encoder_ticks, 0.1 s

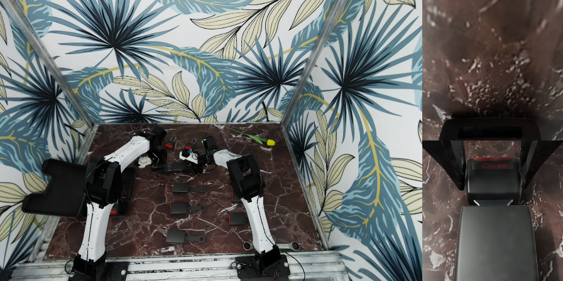R joints 21 137 94 -16 -54 -54, 437 10 21, -1 86 -51, 100 1 -1, 48. L joints -21 135 112 -63 8 -113, 434 115 23, 0 -15 -99, 100 2 0, 53. Camera -74 -72 894, 61 -6 -79, -4 -100 4
2282,3605,3113,1871,1432,1431,48,1812,3579,3320,1336,2136,768,53

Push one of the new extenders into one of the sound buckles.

2320,3611,3109,1889,1399,1424,3,1784,3581,3331,1378,2219,773,12
